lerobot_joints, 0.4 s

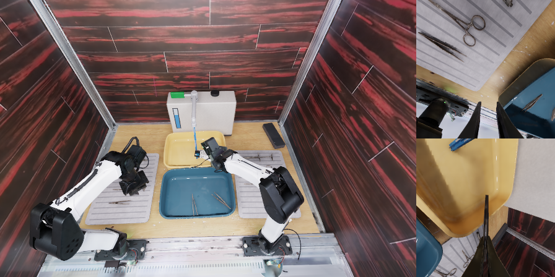R joints 35 98 68 -24 31 -53, 394 -129 136, 70 -13 -70, 69 -14 71, 4. L joints -18 78 62 -74 0 -52, 208 239 132, -2 0 -100, 56 -83 -1, 23. Camera -125 -57 894, 63 -1 -77, -3 -100 0
{"right_j1.pos": 35.1, "right_j2.pos": 98.0, "right_j3.pos": 67.6, "right_j4.pos": -24.4, "right_j5.pos": 31.1, "right_j6.pos": -53.5, "right_grip.pos": 4, "left_j1.pos": -18.4, "left_j2.pos": 78.5, "left_j3.pos": 61.8, "left_j4.pos": -73.8, "left_j5.pos": 0.3, "left_j6.pos": -51.9, "left_grip.pos": 24}

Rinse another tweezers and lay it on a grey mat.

{"right_j1.pos": 27.9, "right_j2.pos": 87.6, "right_j3.pos": 59.6, "right_j4.pos": -34.1, "right_j5.pos": 20.7, "right_j6.pos": -59.8, "right_grip.pos": 0, "left_j1.pos": -18.4, "left_j2.pos": 78.5, "left_j3.pos": 61.8, "left_j4.pos": -73.8, "left_j5.pos": 0.3, "left_j6.pos": -51.9, "left_grip.pos": 25}
